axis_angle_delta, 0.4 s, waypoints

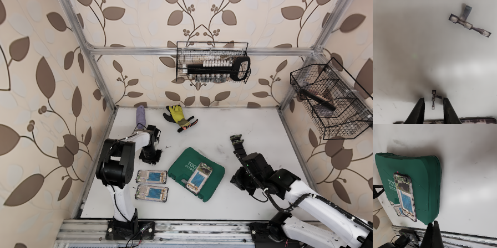R 178 -136 122, 31 45 -84, -49 -68 -55, 0. L 322 254 14, 0 0 -100, -16 -99 0, 23. Camera -135 62 899, 63 1 -77, 1 -100 -1

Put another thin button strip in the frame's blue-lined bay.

right position: 0.0 0.0 0.0
left position: -0.1 0.0 -0.3; rotation: 0.15 0.99 0.05 0.4; gripper: 1.1
